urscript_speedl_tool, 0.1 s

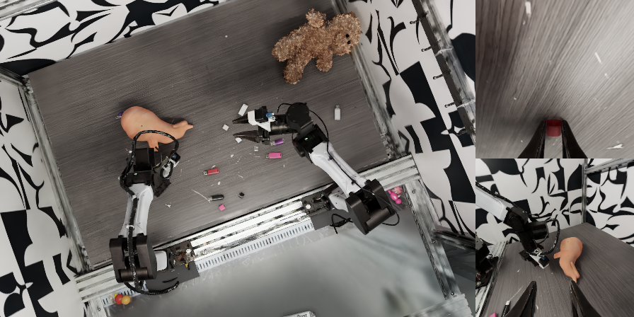R -5 1137 145, -99 9 -8, -6 15 99, 34. L -279 1376 -5, 0 100 0, 74 0 -68, 17. Camera 1389, 0 100 5, 100 0 0

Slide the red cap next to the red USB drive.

speedl(in_tool([0.000, 0.000, 0.000, 0.00, 0.00, 0.00]), a=5) # right
rq_move(158) # right
speedl(in_tool([0.004, -0.003, -0.085, 0.00, 0.00, 0.00]), a=5) # left
rq_move(226) # left
